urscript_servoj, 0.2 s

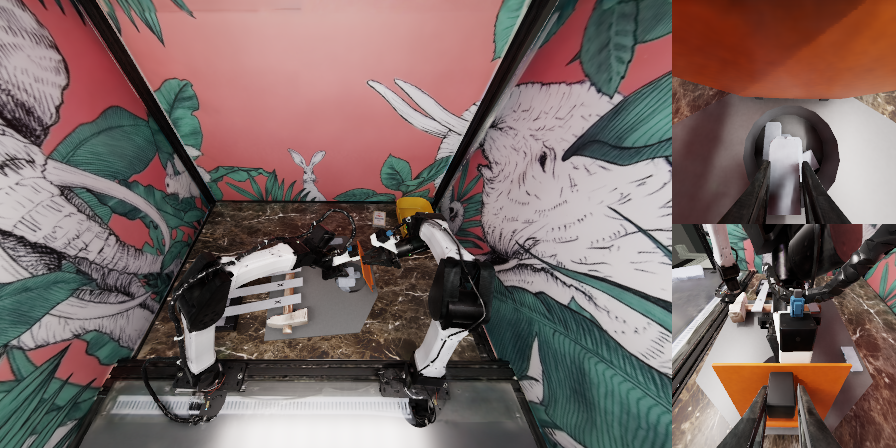R joints -3 110 88 -87 -62 -112, 317 -171 186, -10 89 -45, 99 12 0, 24. L joints -43 115 84 -23 24 30, 317 -93 95, 7 -67 -74, -99 -14 3, 29. Camera -43 -67 796, 64 1 -77, 3 -100 1
servoj([-0.0453, 1.9143, 1.5276, -1.5140, -1.0839, -1.9467]) # right
rq_move(188) # right
servoj([-0.7458, 2.0117, 1.4671, -0.4078, 0.4270, 0.5190]) # left
rq_move(175) # left

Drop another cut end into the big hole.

rq_move(226) # right
servoj([-0.7452, 2.0059, 1.4681, -0.4087, 0.4282, 0.5240]) # left
rq_move(255) # left
